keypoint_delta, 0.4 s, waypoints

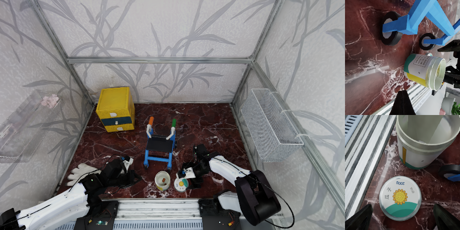R 75 853 248, -62 77 -18, -29 -1 96, 90. L -166 824 244, 67 70 25, 71 -70 4, 0. Camera 903, 1 77 64, 100 -1 0

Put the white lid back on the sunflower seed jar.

R487514495506497490501504498 L500500500500500500500500500
